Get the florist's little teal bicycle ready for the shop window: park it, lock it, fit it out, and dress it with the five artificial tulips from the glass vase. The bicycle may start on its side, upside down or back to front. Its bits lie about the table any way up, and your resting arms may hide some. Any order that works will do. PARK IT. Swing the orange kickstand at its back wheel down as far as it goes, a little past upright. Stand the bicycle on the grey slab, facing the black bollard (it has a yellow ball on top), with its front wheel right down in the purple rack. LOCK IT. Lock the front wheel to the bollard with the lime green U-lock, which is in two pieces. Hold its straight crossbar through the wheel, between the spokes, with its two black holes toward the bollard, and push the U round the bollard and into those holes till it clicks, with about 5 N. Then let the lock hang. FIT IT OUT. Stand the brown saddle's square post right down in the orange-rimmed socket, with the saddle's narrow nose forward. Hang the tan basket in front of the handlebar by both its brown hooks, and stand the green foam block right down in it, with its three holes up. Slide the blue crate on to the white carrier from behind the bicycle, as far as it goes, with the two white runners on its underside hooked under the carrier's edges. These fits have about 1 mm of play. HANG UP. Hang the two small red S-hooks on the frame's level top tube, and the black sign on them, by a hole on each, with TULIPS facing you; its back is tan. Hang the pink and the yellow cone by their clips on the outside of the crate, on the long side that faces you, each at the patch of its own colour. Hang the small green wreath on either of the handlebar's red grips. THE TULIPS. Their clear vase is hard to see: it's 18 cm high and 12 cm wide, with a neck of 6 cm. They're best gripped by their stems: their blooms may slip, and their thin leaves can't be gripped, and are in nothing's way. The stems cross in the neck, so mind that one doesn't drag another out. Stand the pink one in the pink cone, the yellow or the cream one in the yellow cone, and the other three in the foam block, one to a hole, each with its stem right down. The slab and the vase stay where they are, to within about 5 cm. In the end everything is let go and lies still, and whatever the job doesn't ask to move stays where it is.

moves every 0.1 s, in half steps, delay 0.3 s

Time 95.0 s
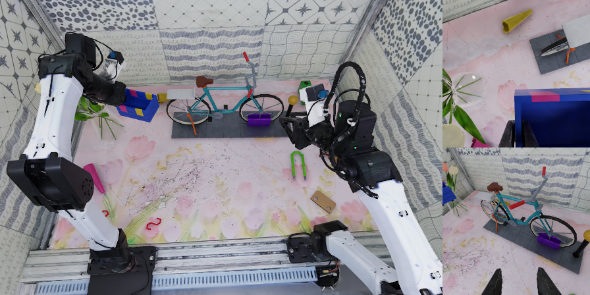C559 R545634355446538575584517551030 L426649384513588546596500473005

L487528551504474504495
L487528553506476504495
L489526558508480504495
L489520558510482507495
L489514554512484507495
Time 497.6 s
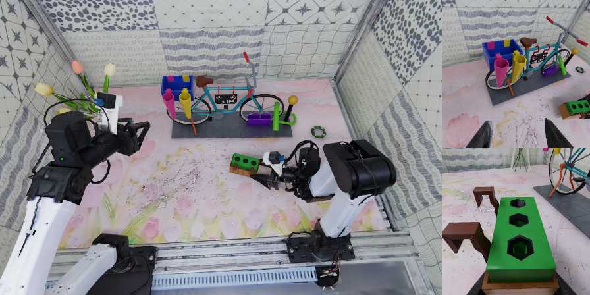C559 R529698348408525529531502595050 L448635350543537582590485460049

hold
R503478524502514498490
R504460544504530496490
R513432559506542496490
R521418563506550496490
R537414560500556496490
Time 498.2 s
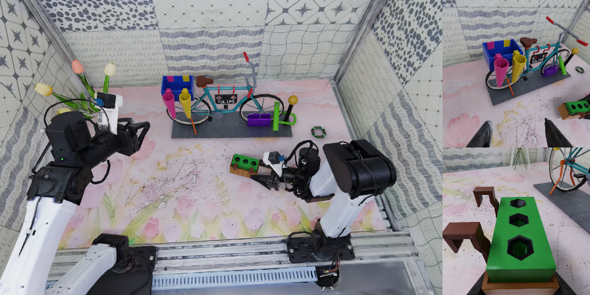C559 R529698349409526531533502594050 L448635350543537582590485460049

R545418554492558498490
R553418551490560497490
R557414551488560499490
R559414551488560499490
R562412549488560501490
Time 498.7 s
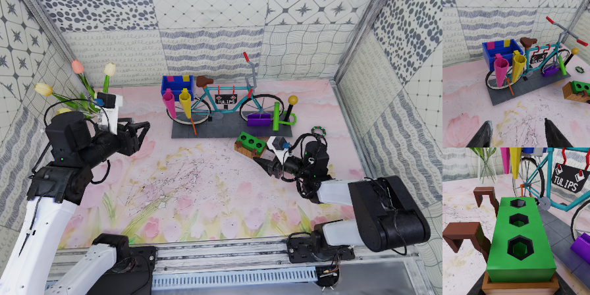C559 R533680357421524556557494582050 L448635350543537582590485460049

R557416551490560501490
R555416553492562502490
R549418559494562502490
R547418564498564502490
R538424578502564502490
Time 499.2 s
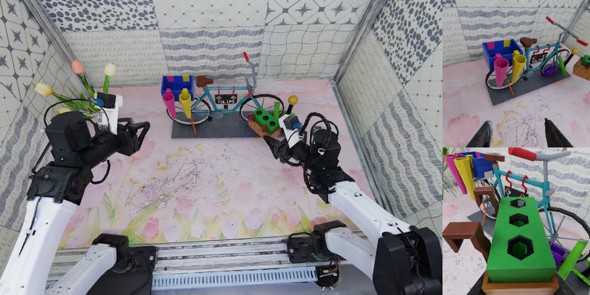C559 R541663365442526578580496560050 L448635350543537582590485460049

R527436590504564502490
R525452567506552502490
R517456569510548505490
R508454571514546505490
R496448582516544507490
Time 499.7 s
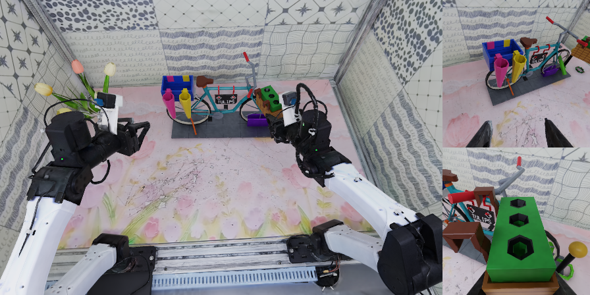C559 R543655377468531589594497535050 L448635350543537582590485460049

R497448560518534507490
R494460548516526505490
R490468542514522505490
R484468545514518505490
R482470541514514505490
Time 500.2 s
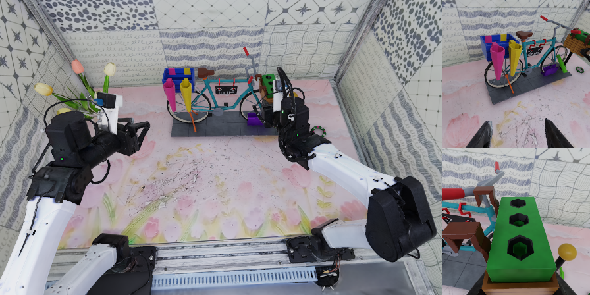C559 R543654388489531594599495513050 L448635350543537582590485460049

R480474533512510503490
R481476527510508503490
R479478525508506502490
R479482523508504502490
R477484523506504502490
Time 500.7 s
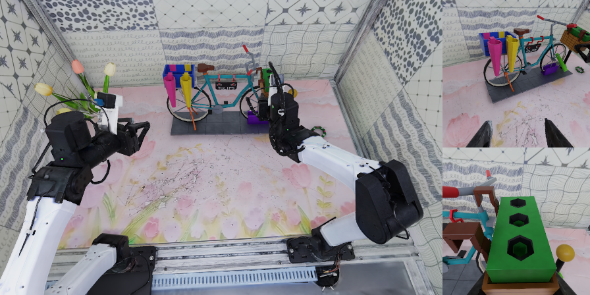C559 R541654394499527596600495503050 L448635350543537582590485460049

R475484523506502502490
R477484517
R479484511
R480486507
R480486507
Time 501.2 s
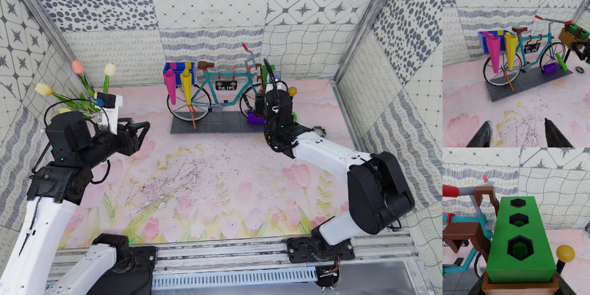C559 R541654398504526597600496497050 L448635350543537582590485460049

R480486507
R482486507504496500490
R482486503504494500490
R484486501504494500490
R484488499504494500490
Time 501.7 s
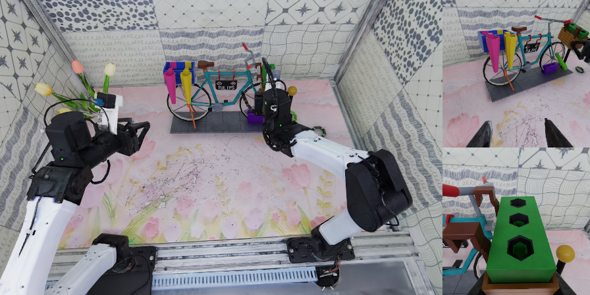C559 R540653398505525597600496496050 L448635350543537582590485460049

R484488499504494500490
R484488501502492500490
R486488501504492502490
R486488501504492502490
R486488501504492502490
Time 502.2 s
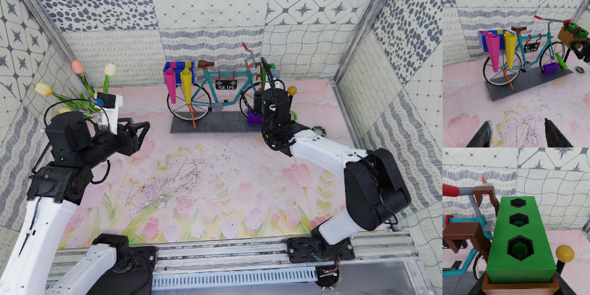C559 R540653399506525597600495495050 L448635350543537582590485460049

R486488501504492502490
R486488501504492502490
R486488501504492502490
R486488501504492502490
R486488497504492502490
R486490495504492502490
R484490493504492502490
R487490489502492502490
R487490487504492502490
R487490485504492502490
R487492481502492502490
R487492479502492502490
R487494475502492502490
R487494473504492502490
R487496471504492502490
R487496471504492502490
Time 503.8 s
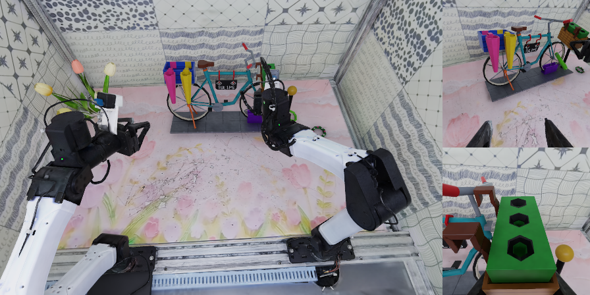C559 R540653398506525596600495495050 L448635350543537582590485460049

R487496473504492502490
R487496473504492504490
R487496473504492504490
R489496473502492504490
R489496473502492504490
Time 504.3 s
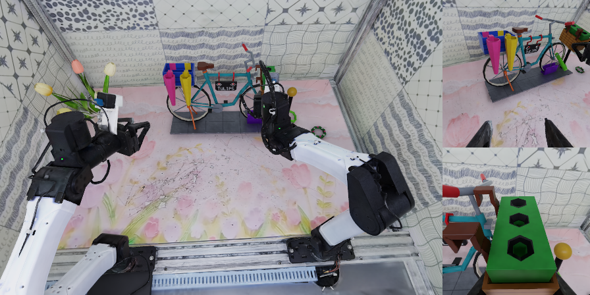C559 R540654395507525596600494495050 L448635350543537582590485460049

R489498473502492504490
R491498474504492504490
R491498474504494504490
R493498476504494504490
R493498476504494504490
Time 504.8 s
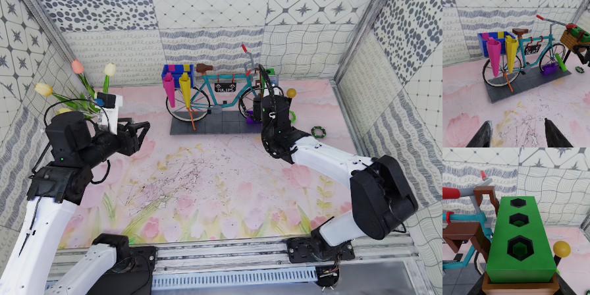C559 R539654393506525597600494495050 L448635350543537582590485460049

R493498476504494504490
R493500476504494504490
R493500476504494506490
R493500476502494506490
R493500476502494506490
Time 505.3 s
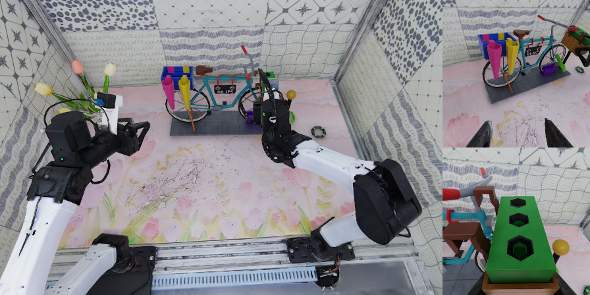C559 R539654390506525597600493496050 L448635350543537582590485460049

R493500476502494504490
R493500474502494504490
R493500474502494504490
R493500474504494504490
R493500476504494504490
